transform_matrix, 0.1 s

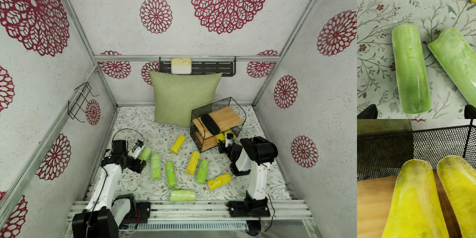R 400 -233 37, 94 24 -24, 23 -97 -7, 41. L 229 285 97, 41 -24 -88, -49 -87 1, 92. Camera -115 61 898, 63 -1 -78, -1 -100 0
right matrix: 0.255 0.233 0.938 0.400 -0.010 -0.970 0.244 -0.233 0.967 -0.072 -0.245 0.037; gripper: 0.041
left matrix: 0.767 -0.494 0.409 0.229 -0.431 -0.869 -0.241 0.285 0.475 0.009 -0.880 0.097; gripper: 0.092

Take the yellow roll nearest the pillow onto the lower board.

right matrix: 0.255 0.207 0.945 0.403 -0.009 -0.976 0.216 -0.238 0.967 -0.063 -0.247 0.036; gripper: 0.000
left matrix: 0.767 -0.494 0.409 0.229 -0.431 -0.869 -0.241 0.285 0.475 0.008 -0.880 0.097; gripper: 0.093
